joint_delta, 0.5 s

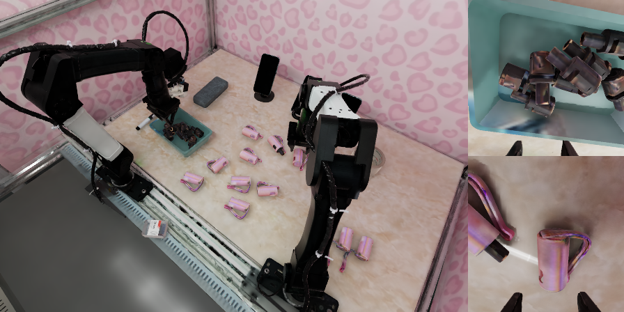R joints 25 118 96 -66 0 4, 369 -137 70, 4 2 -100, 35 -94 0, 40. L joints -5 79 58 -69 0 -3, 220 289 99, -1 0 -100, -1 -100 0, 28. Camera -169 -224 733, 49 31 -81, 53 -84 0

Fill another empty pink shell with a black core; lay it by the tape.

R494534472567498499499 L504532439591500494501
